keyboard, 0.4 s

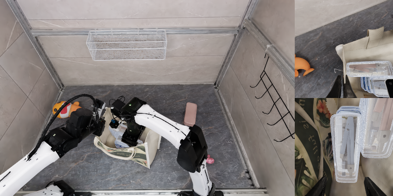R -67 719 351, -6 100 -3, 39 5 92, 63. L -218 651 424, 23 60 76, 92 13 -38, 3. Camera 886, -1 76 65, 100 1 0

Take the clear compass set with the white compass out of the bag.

R> a1 w1 x1 L> x3
